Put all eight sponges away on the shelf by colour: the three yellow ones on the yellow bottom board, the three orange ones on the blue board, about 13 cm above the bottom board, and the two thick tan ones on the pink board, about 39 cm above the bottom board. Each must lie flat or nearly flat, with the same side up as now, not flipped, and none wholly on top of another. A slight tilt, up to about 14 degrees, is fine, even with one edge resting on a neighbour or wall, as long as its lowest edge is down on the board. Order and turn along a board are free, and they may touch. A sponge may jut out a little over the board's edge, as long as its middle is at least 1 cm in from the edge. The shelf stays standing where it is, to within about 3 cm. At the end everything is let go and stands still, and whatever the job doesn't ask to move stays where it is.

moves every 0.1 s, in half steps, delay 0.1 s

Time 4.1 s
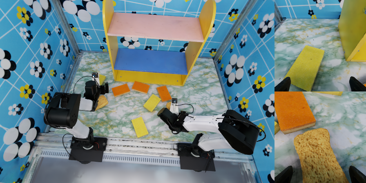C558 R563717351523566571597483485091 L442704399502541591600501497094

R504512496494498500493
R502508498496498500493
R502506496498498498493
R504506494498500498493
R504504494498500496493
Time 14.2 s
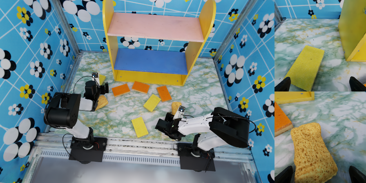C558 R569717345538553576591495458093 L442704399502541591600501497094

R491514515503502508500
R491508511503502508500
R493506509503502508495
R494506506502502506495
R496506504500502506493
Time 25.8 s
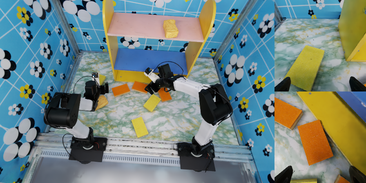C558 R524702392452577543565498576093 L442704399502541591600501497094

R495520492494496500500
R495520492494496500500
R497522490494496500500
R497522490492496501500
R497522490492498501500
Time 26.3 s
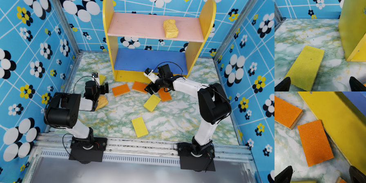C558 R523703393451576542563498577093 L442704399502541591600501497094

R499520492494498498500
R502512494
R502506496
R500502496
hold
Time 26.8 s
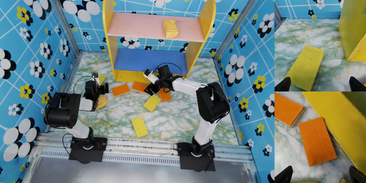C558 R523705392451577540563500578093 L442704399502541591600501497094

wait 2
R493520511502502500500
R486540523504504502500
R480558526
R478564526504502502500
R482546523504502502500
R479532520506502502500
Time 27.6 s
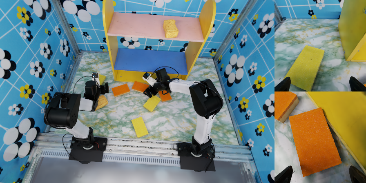C558 R522717394452579538563501578093 L442704399502541591600501497094

R481516515506502502500
R481508513506502502500
R487504511
R490504507
R492504505
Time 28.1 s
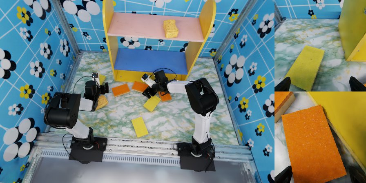C558 R521721395451578539562500578093 L442704399502541591600501497094

R492504505
R492506503500504500495
R494506502500504500495
R494504502500504500493
R496504500498502498493
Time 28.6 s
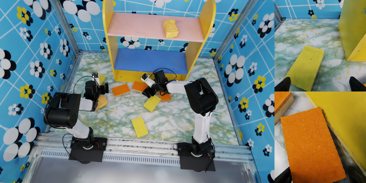C558 R520721396451577540563500578088 L442704399502541591600501497094

R500504498498502498493
R502504498498500498493
R502504498498500498493
R502504498498500498493
R502504498498500498493
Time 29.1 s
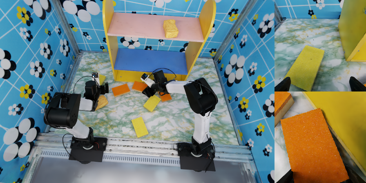C558 R519721396451577541564500577075 L442704399502541591600501497094

R504504496498500498493
R504504496498500498493
R504504496498500498493
R502504496498500498493
R502504496498500498493
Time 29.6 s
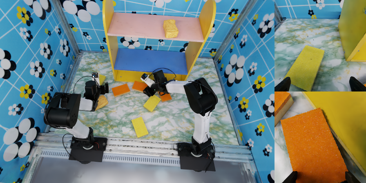C558 R519721396451577541564500577065 L442704399502541591600501497094

R502504498498500500495
R513482487492506495495
R524464476483512489506
R529428456481530485500
R528394442483546483500
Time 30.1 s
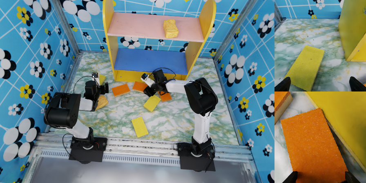C558 R521720394455581537566502575064 L442704399502541591600501497094

R517356429493564484500
R505330429503578490500
R500322448516590497500
R504324468524598502500
R510350495528600504500
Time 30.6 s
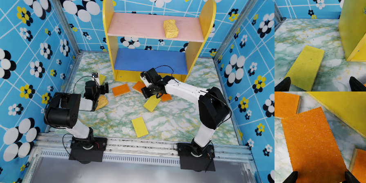C558 R519698378479588543587497549064 L442704399502541591600501497094

R515372515531600506500
R510404531529586508500
R501436540523572508500
R495460538517550507500
R487462535517534509500
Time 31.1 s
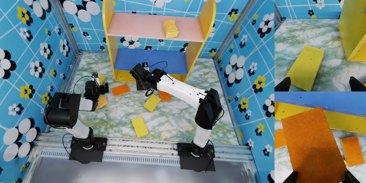C558 R516681380503582557600494503064 L442704399502541591600501497094

R492462525515520509500
R497460518515512509500
R499464516515508509500
R497466516515506509500
R497464516515506509500
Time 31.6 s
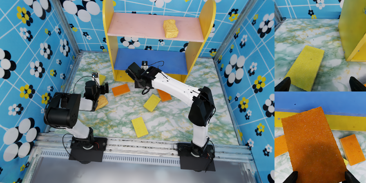C558 R515680381509582557600494493064 L442704399502541591600501497094

R495466516513504509500
R495466514513504509500
R493470513511502509500
R497474508509502507500
R498478504506500506500
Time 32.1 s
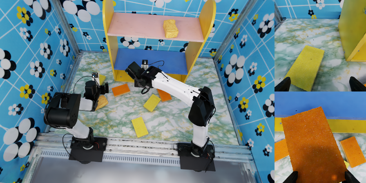C558 R514679383509579560600496491064 L442704399502541591600501497094

R500482502
R502486500
R502494500
hold
R502506500
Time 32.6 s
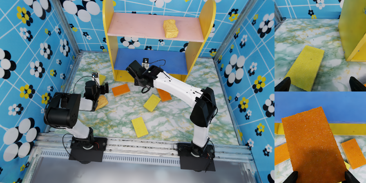C558 R514675384506578563600499491063 L442704399502541591600501497094

R502506498
R502506498
R502506498
R502506498
R502506498
R502506498
R502506498
R499510518496496496500
R497512536494490494500
R495516569491490493500
R499526596487492493500
R502538610487494493500
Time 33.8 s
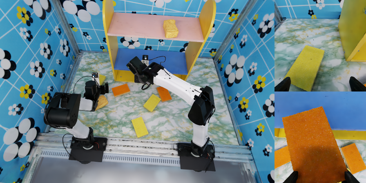C558 R514674390506577563600498493063 L442704399502541591600501497094

R504546610488494495500
R497544598492496499500
R491542593496496502500
R489544569498498504500
R492550549
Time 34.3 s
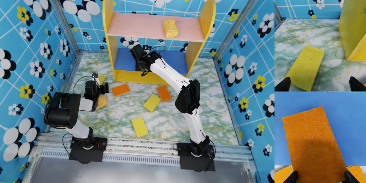C558 R516678412508577563600497491063 L442704399502541591600501497094

R496550524
R495546514494498502500
R495540508
R494534506
R495532508496500500527
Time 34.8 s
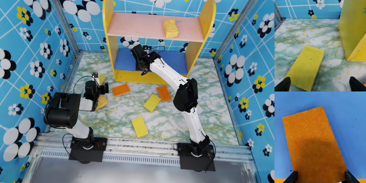C558 R516681415508578562600497491063 L442704399502541591600501497094

R494534506494500500527
R494534506494500500515
R494534506
R496530506
R496516506
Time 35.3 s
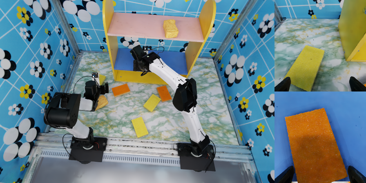C558 R516684416508578561600497491089 L442704399502541591600501497094

R498510502
R500508500
R500508498
R502508498
R502508496
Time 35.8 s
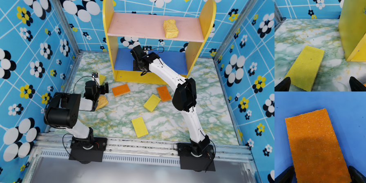C558 R515685417507579562600498491089 L442704399502541591600501497094

R502508496
R502508496
R502508496
R502508496
R502508496
R506494473502508500500
R508482451504518502500
R511472411510530503500
R511464377514540505500
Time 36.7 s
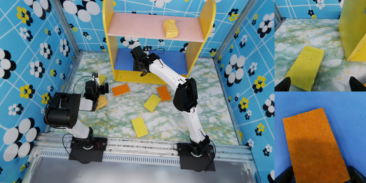C558 R516685415509577563599499486089 L442704399502541591600501497094

R509476351523546506500
R509486347531550508500
R516494360545550507505
R523492374553548508505
R527502382557540506500
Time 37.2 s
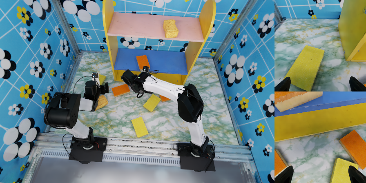C558 R516695383527574561594494466092 L442704399502541591600501497094

R530510385554532504500
R527512400546518499500
R522510414538508497500
R514502443530502498500
R507500459522498496500
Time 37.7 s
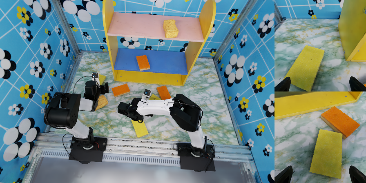C558 R520706359538561570589495455093 L442704399502541591600501497094

R505490482518498497500
R504480494516498499500
R504472502514498499500
R504472504514498499500
R504472504514498497500
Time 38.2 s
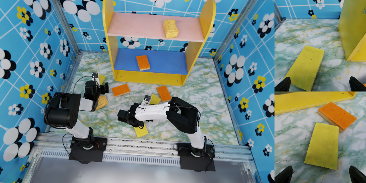C558 R521709355539558571589496455093 L442704399502541591600501497094

R504472502512496497500
R502474502510496497500
R500478500508498499500
R498480502
R498484502
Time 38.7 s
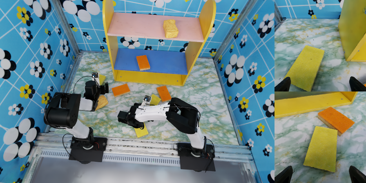C558 R521708355540554574590495456093 L442704399502541591600501497094

R496488502
R496490500
R498496500
hold
hold
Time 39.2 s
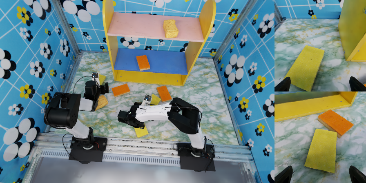C558 R522706355539553575590497456093 L442704399502541591600501497094

hold
R495520512500498506500
R494540523503496510500
R500560528501496510500
R506572532
R506564530500500504500
R506562524
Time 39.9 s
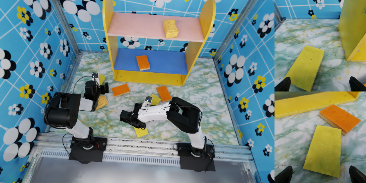C558 R522712358536554576590501457093 L442704399502541591600501497094

R507556518498500496500
R513552513497500492500
R513542509497500492500
R513534507497500492500
R512530505497500492495
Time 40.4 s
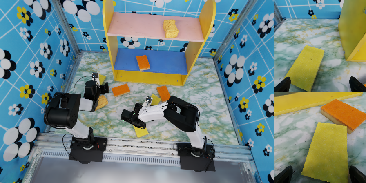C558 R522717360535554577590503457093 L442704399502541591600501497094

R512530505497502492495
R512530505495502492493
R512530505495502492493
R510522503498500494493
R504512502498500496493
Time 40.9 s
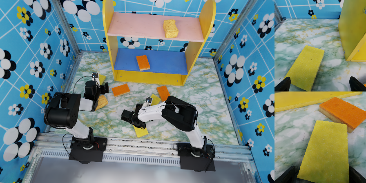C558 R523719360536554576590501456083 L442704399502541591600501497094

R502506500500500498493
R500502500500500500493
R500502500498500500493
R500502500498500500493
R500502500498500500493
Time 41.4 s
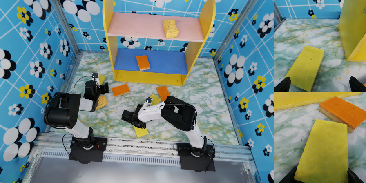C558 R524720361537554576590500457070 L442704399502541591600501497094

R500502498498500500493
R500502498498500500493
R500502498498500500493
R500502498498500500493
R500502498498500500495
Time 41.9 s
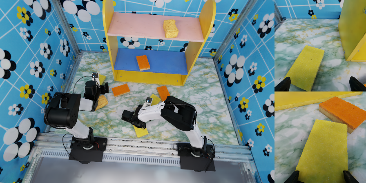C558 R524720361537553576590500457061 L442704399502541591600501497094

R498468500496496494495
R498436502495492488506
R476414526497480492500
R454398550504472502500
R434404587513462507500
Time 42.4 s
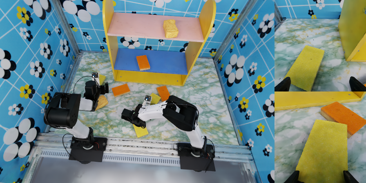C558 R523716362536554576592493461061 L442704399502541591600501497094

R422420614519454507500
R422442632525454506500
R424454638529454506500
R437468625527462508500
R448486610525470510500
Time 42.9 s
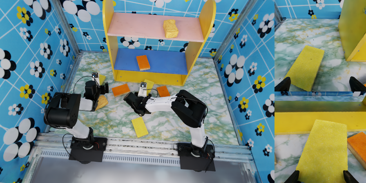C558 R515707383519548586598495481061 L442704399502541591600501497094

R468502579519480507500
R480502556515488509500
R480490532511492509500
R479480520511494511500
R481478511509494511500
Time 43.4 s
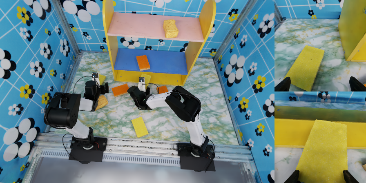C558 R514711396512544589599494489061 L442704399502541591600501497094

R483480509509496511500
R484482507507498512500
R488484507507498510500
R490486505507498510500
R492488505505500508500
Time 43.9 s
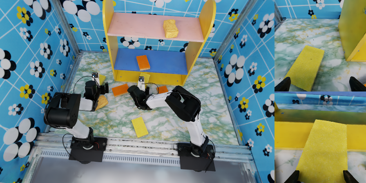C558 R512710397510542590600497491061 L442704399502541591600501497094

R496494502
R498496500
hold
hold
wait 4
R496496522502496500500
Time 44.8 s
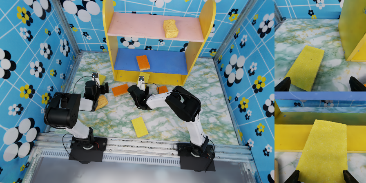C558 R511709397509541591600499491061 L442704399502541591600501497094

R489496545502492500500
R495502571504494500500
R498510584
R505526566504498498500
R505534544502500498500
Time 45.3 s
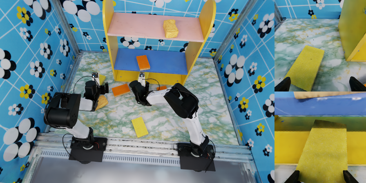C558 R512710407508540591600501491060 L442704399502541591600501497094

R499534520500500496500
R497528510
R497514508
R497504508
R497502508502498498530
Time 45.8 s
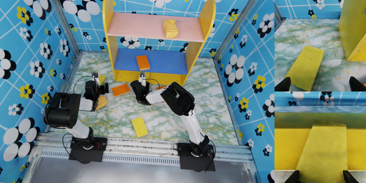C558 R513716410509541591600499490060 L442704399502541591600501497094

R496504506500498498530
R496504506500498498517
R498504506
R498504506
R500502504
